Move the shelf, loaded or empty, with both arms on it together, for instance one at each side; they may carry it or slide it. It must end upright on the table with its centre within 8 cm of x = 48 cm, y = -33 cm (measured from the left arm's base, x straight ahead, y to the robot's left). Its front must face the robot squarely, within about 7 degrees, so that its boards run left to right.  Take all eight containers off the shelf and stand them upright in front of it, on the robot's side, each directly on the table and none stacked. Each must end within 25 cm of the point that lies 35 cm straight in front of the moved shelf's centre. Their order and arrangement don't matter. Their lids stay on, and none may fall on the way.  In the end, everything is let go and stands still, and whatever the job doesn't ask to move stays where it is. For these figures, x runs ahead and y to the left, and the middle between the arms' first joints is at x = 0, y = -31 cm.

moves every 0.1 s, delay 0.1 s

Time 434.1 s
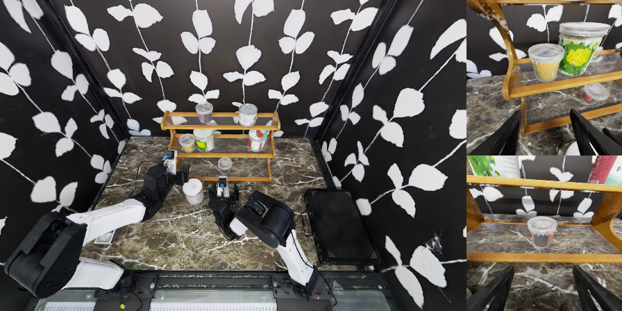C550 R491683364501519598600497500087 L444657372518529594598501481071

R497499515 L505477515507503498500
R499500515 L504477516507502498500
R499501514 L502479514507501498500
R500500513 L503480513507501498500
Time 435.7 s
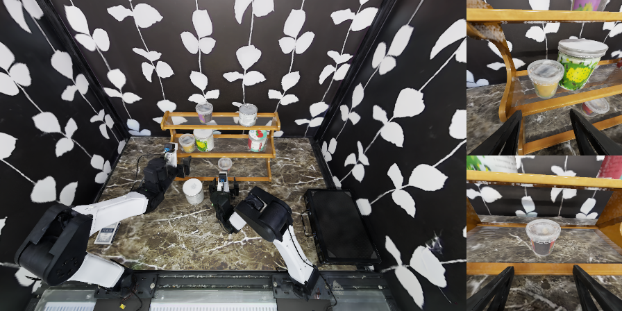C550 R491684370501518598600497500087 L445652378520523595598500479071

hold
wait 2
R499500504501500501495 L500500503
R499501508500499500495 L501500507
R499503518 L503501517
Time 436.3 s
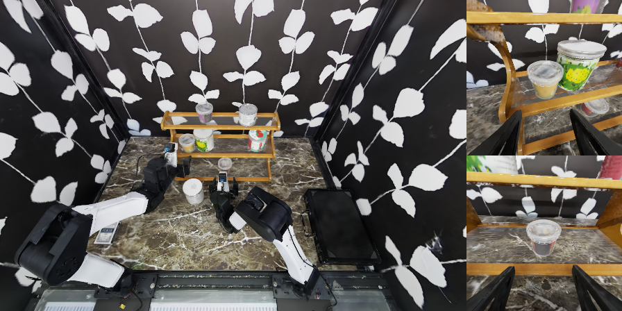C550 R490684370500518598600498500083 L445651379521522595598500479071

R500505526 L506504525
R500507530 L506509529
R500508527 L506511526
R499509519497498497500 L505509519
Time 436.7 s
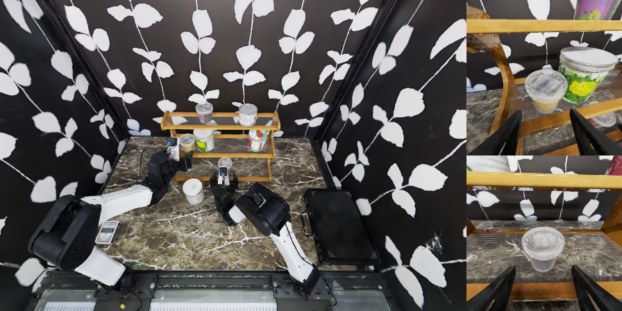C550 R491683379501516599600500499083 L447650386520521596598500479071

R498508515497498497500 L504508516
R498507512497498498500 L504508513
R499507511498499498500 L503509513497500501500
R500508510498499498500 L503511511496500501500
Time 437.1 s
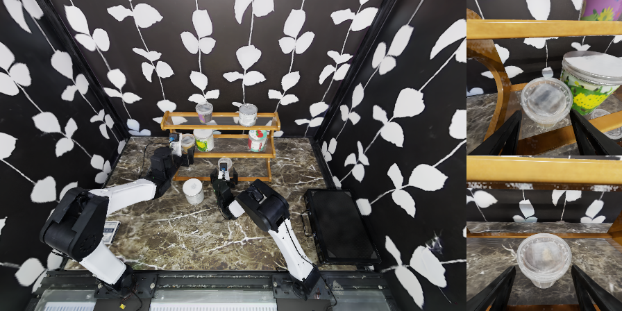C550 R490683385500516599600500500083 L448649392521520596598499479071

R500508509497500498500 L502512510496500501500
R500507505497500498500 L501515506496500501500
R500505505 L501516506495500502500
R500505506 L501515507495500502500
